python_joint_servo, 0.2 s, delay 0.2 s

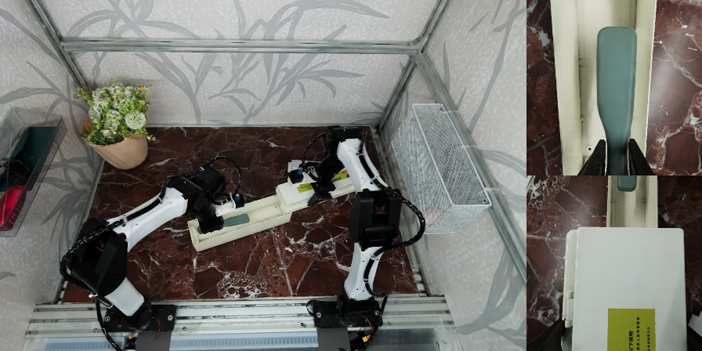R joints 4 114 103 -87 -31 -107, 341 -190 154, -17 49 -85, 95 32 0, 85. L joints -34 95 69 -52 11 34, 257 85 97, 4 -27 -96, -94 -34 5, 20. Camera -136 -26 991, 54 -3 -84, -2 -100 3
right.servo_j([0.073, 1.994, 1.796, -1.512, -0.542, -1.861])
right.gripper.move(0.085)
left.servo_j([-0.595, 1.656, 1.213, -0.913, 0.196, 0.586])
left.gripper.move(0.020)

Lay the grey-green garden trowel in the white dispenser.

right.gripper.move(0.045)
left.servo_j([-0.594, 1.654, 1.241, -0.866, 0.198, 0.585])
left.gripper.move(0.000)
